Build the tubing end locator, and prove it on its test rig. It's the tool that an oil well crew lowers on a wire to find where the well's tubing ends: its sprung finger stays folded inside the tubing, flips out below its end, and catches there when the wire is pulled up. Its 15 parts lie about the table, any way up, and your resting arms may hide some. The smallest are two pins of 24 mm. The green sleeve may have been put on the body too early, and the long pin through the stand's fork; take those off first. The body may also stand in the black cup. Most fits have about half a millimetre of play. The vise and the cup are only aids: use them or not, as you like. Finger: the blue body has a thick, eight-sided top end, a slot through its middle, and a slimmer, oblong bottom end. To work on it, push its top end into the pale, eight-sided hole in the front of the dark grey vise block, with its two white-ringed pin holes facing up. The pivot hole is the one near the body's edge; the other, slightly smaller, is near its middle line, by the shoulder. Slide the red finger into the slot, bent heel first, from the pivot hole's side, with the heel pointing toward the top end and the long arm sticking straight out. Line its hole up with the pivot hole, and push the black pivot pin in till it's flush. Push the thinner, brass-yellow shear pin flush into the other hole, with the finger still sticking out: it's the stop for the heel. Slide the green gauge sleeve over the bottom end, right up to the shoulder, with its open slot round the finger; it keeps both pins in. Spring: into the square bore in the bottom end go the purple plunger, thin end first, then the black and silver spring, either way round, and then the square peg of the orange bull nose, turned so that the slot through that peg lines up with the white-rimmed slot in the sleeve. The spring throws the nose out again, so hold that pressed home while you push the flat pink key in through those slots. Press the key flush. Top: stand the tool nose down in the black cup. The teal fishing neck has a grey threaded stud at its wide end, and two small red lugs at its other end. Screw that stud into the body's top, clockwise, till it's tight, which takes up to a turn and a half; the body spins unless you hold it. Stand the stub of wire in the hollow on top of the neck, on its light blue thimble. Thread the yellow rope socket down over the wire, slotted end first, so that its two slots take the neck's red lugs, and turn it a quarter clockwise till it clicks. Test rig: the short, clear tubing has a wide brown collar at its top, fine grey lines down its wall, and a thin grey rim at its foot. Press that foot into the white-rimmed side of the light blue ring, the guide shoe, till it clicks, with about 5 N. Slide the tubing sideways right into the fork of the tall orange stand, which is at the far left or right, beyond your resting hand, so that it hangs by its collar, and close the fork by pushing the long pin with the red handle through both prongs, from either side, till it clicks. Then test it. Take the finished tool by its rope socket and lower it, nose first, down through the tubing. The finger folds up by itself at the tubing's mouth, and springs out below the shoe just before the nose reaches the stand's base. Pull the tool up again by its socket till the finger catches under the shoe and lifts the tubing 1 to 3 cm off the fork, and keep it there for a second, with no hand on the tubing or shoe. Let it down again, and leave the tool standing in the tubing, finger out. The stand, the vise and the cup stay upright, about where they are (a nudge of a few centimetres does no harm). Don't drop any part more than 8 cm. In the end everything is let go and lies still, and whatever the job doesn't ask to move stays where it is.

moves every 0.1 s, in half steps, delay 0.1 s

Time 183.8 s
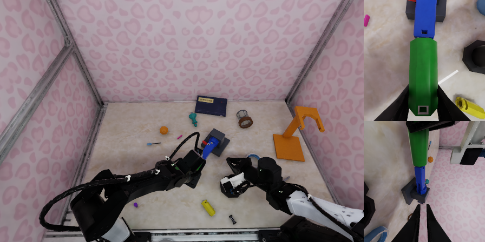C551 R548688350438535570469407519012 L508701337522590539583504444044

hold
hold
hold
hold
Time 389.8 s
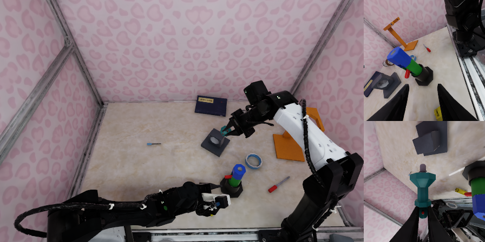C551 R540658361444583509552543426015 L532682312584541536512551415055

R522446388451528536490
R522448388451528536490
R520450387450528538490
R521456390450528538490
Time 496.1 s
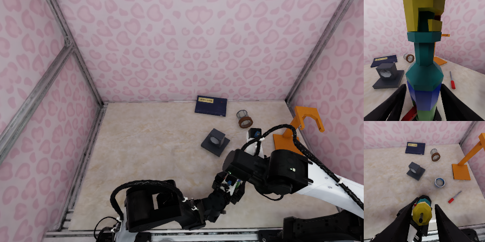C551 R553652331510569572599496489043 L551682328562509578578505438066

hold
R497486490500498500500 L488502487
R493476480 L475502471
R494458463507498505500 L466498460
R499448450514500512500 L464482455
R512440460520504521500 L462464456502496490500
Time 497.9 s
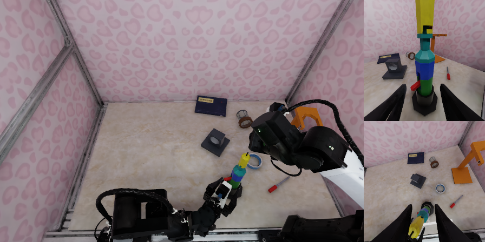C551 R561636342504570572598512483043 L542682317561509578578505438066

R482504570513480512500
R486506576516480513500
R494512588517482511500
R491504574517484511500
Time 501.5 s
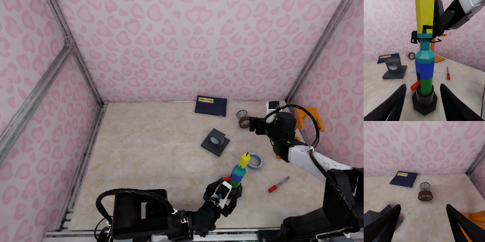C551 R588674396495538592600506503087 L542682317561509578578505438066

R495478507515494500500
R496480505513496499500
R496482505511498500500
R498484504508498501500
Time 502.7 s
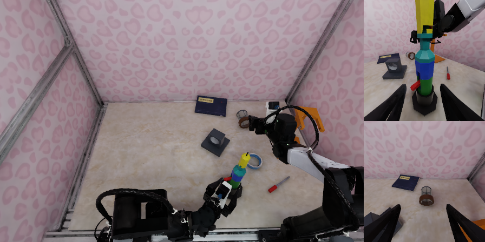C551 R587674397492531595600505507087 L542682317561509578578505438066

R502528512509502493500
R503520514511504494500
R503518514511504494500
R505520515511504494500
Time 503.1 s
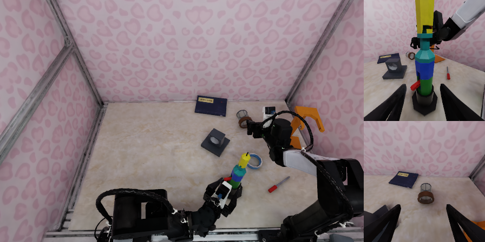C551 R587681398492530595600503508087 L542682317561509578578505438066

R503520514511504494500
R502518516510504496500
R500512515509504495500
R500508515508504497500
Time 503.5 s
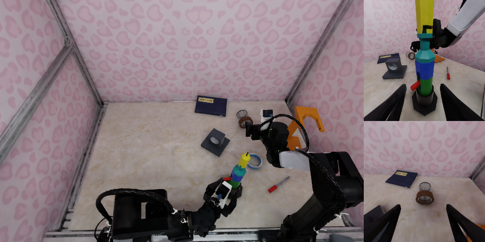C551 R587686400492528596600501508087 L542682317561509578578505438066

R500508515505504498500
R498510514
R498512516
R497508518
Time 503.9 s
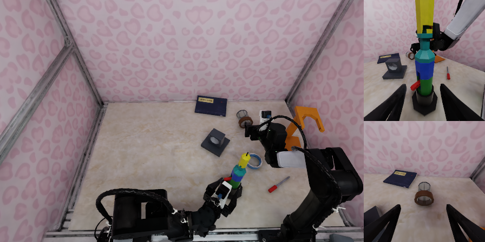C551 R587688401493526596600500507087 L542682317561509578578505438066

R496506520
R497502523
R496500526507502499500
R497498529507502499500
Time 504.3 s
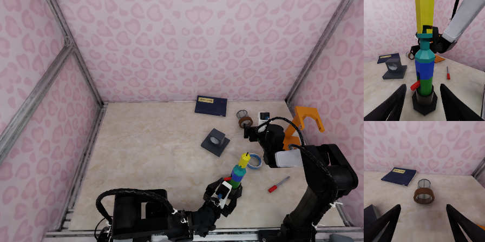C551 R587693402493528596600500507087 L542682317561509578578505438066

R497500529507504499500
R497500529506504500500
R498498527506504500500
R496498526504502500500
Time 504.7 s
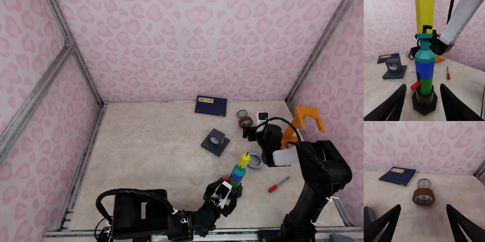C551 R587696405493527596600499507087 L542682317561509578578505438066

R495494522
R495494522504502500500
R496496520504504500500
R497500523504504500500
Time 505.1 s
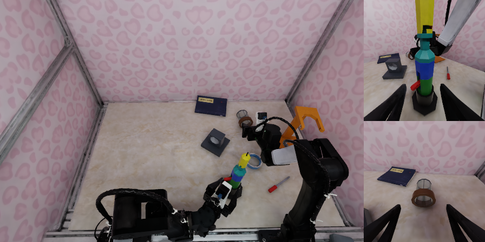C551 R587697406493527596600499507087 L542682317561509578578505438066

R497502523
R496498520
R498492516
R497486514
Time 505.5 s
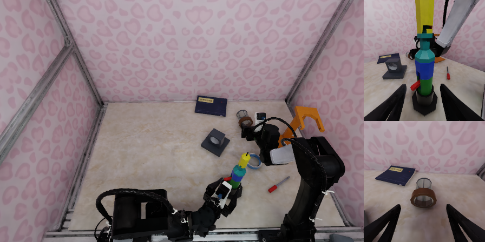C551 R587699408493527596600499507087 L542682317561509578578505438066

R497486514
R497488514
R497488514
R497490512
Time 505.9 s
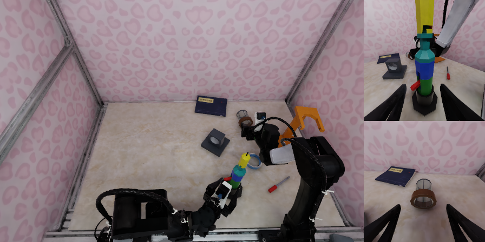C551 R587698408494527596600499507087 L542682317561509578578505438066

R500498506
hold
hold
hold
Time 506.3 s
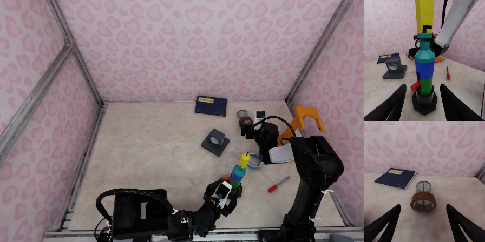C551 R587697410495525597600499506087 L542682317561509578578505438066

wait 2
R498518514
R500534526
R499534523
R501532520
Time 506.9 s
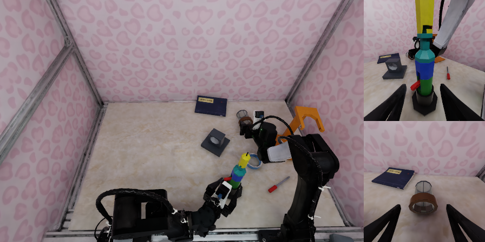C551 R587701412495526596600499506087 L542682317561509578578505438066

R501520520
R501516524
R500512515
R502510512
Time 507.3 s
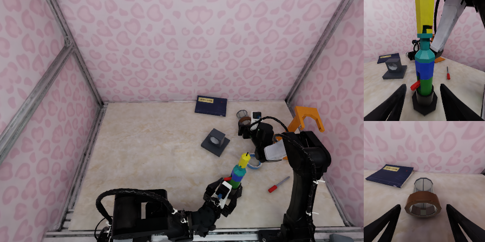C551 R586706415495526596600499506087 L542682317561509578578505438066

R503506510
R502508512
R501512509
R503514510
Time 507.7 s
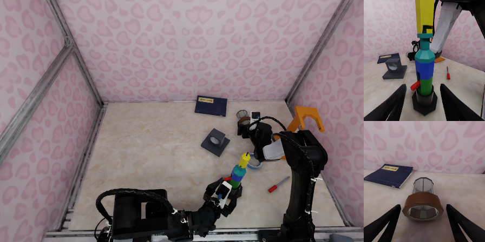C551 R586707417495525597600499506087 L542682317561509578578505438066

R503514510
R503510508
R503506503
R504502502
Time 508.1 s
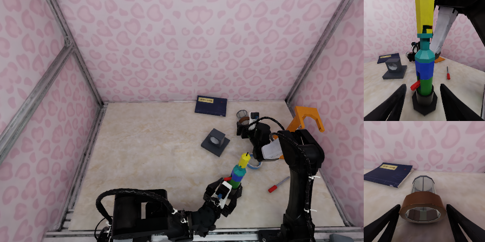C551 R586710419495526596600499506087 L542682317561509578578505438066

R504498502
hold
hold
R504502500
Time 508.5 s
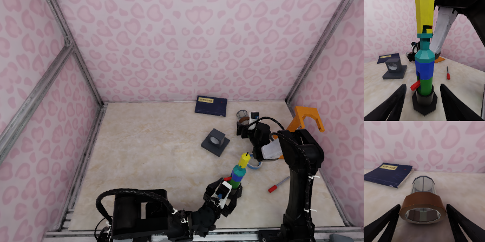C551 R586710419495525597600499506087 L542682317561509578578505438066

R504502500
hold
R503502499500502500460
R500500500500502500460
R500502500500500500460
R503502499500500500460
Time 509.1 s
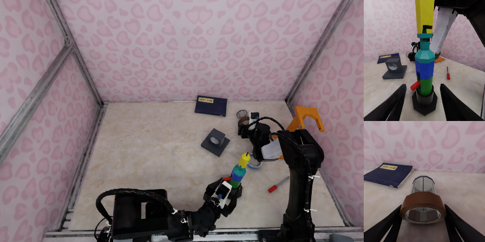C551 R586710419495525597600499506073 L542682317561509578578505438066

R501502498500500500460
R498500499
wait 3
R501484498 L477502519501502503500
R501468498498500499490 L454504538502502505500
R500454496 L434502551502504505500
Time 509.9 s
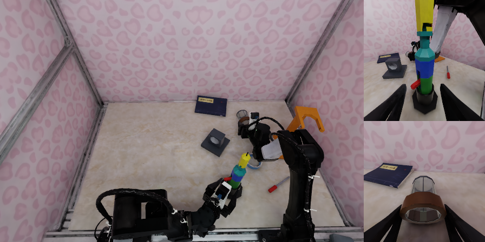C551 R586710419495525597600499506073 L540684317562511578577507437066

R500454496 L452480543
R501444487493500497490 L464476541507508499500
R501432481491498496490 L468482547510512502500
R500422474489498495490 L459492559511514509500
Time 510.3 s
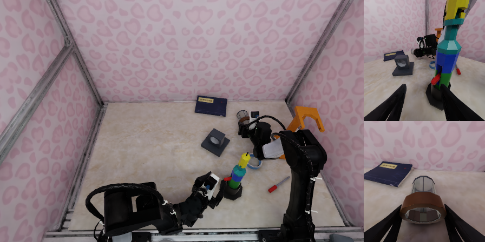C551 R586709418495530595600499506073 L531686326561514578577510437066

R497422471482496491490 L474498569514518514500
R496432466475496488490 L503500566517526518500
R495448465473496487490 L520504551517528518500
R490454466469494485490 L543516548516532524500
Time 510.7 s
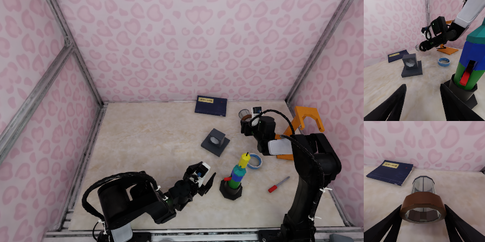C551 R587702413496541591600497506073 L524689339563517576574518435066

R488454465467492485490 L556526549517534526500
R489454468473492487490 L554524543516530524500
R492450462473490487490 L554532543514530525500
R491454458469490485490 L557536540513532527500
